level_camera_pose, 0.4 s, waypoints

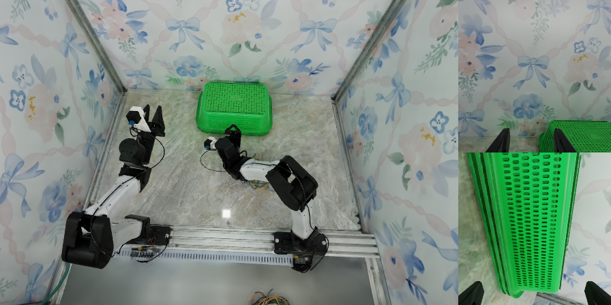R 30 883 545, 7 36 93, 3 -93 36, 90. L -255 664 515, 15 -23 96, 98 -10 -18, 42. Camera 998, 1 89 46, 100 -2 0
R507721386507536593503407536090 L436666379515477596598490482042

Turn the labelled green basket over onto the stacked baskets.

R508721386507536593503407536092
